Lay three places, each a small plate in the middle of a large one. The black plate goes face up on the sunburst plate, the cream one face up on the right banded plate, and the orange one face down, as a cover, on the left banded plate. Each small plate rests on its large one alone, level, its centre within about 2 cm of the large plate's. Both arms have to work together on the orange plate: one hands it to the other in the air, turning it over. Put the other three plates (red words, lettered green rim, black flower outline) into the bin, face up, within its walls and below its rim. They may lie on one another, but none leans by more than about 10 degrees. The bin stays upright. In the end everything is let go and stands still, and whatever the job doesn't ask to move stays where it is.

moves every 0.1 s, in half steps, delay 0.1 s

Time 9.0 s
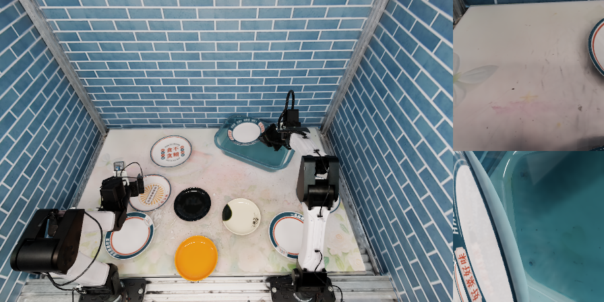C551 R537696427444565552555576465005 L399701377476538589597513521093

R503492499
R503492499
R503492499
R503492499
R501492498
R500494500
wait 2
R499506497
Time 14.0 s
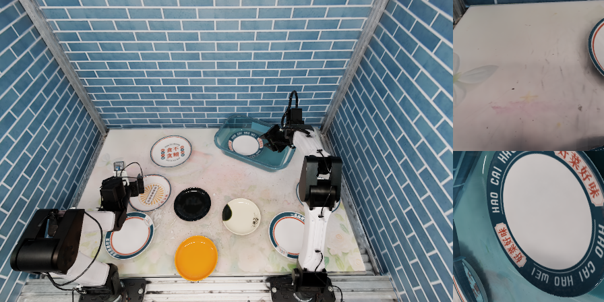C551 R542688421447567551552574457036 L399701377476538589597513521093

R601464373507556495500
R607482381511560492500
R606484385514560492500
R606482385516560491500
R606484385519560490500
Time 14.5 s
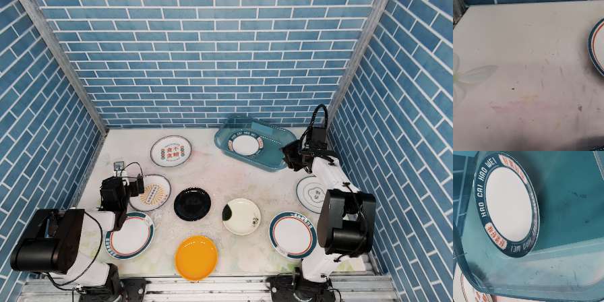C551 R560684391469568566536573442036 L399701377476538589597513521093

R607492381516560491500
R603502379515558490500
R600506379515556490500
R600520384516554488500
R597534389517552489500
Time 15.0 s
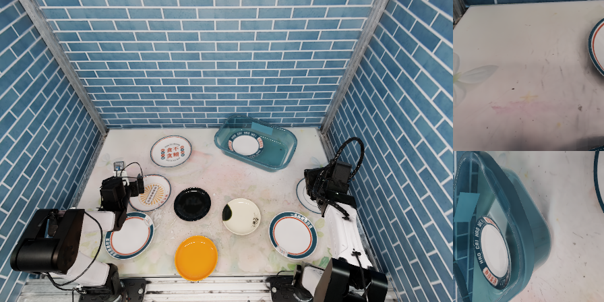C551 R579683364498561579518578440036 L399701377476538589597513521093

R586568406515544490500
R576594421515538490500
R558612445506528494500
R545610463500520496500
R529582493492508502500
